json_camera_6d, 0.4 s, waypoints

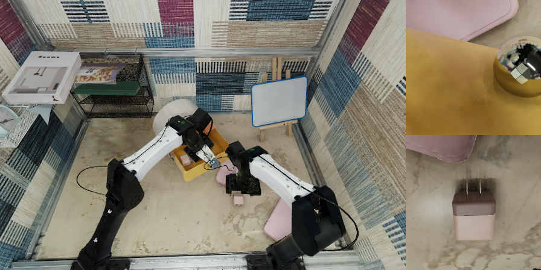R 146 223 842, 0 63 77, 100 3 -3, 79. L 8 77 903, 33 43 84, -72 69 -7, 51. Camera 889, 0 -63 -78
{"right": {"position": [0.146, 0.223, 0.842], "rotation": [0.046, -0.773, 0.633, 0.999, 0.035, -0.030], "gripper": 0.079}, "left": {"position": [0.008, 0.077, 0.903], "rotation": [0.615, 0.578, -0.537, -0.717, 0.693, -0.075], "gripper": 0.051}}

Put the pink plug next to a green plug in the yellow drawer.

{"right": {"position": [0.142, 0.231, 0.870], "rotation": [0.023, -0.801, 0.598, 1.000, 0.030, 0.001], "gripper": 0.080}, "left": {"position": [-0.010, 0.062, 0.863], "rotation": [0.649, 0.546, -0.530, -0.660, 0.750, -0.035], "gripper": 0.050}}
